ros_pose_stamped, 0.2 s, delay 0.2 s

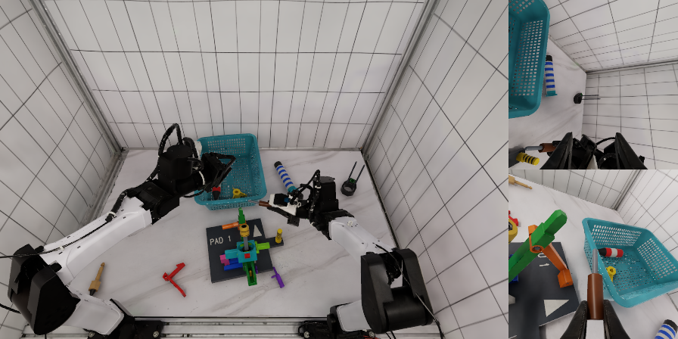R 332 -118 173, 36 85 -37, 89 -21 40, 15. L 379 10 320, 69 -66 -31, 5 -38 93, 38. Camera -123 -60 886, 65 0 -76, 0 -100 0
right_pose: {position: {x: 0.3316, y: -0.1184, z: 0.1728}, orientation: {x: -0.572, y: -0.599, z: -0.525, w: 0.198}}
right_gripper: {position: 0.0147}
left_pose: {position: {x: 0.3787, y: 0.0102, z: 0.3200}, orientation: {x: 0.776, y: 0.228, z: 0.293, w: 0.510}}
left_gripper: {position: 0.0378}

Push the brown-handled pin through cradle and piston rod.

right_pose: {position: {x: 0.2881, y: -0.1396, z: 0.1370}, orientation: {x: -0.478, y: -0.683, z: -0.533, w: 0.146}}
right_gripper: {position: 0.0000}
left_pose: {position: {x: 0.3786, y: 0.0103, z: 0.3203}, orientation: {x: 0.776, y: 0.228, z: 0.293, w: 0.510}}
left_gripper: {position: 0.0375}
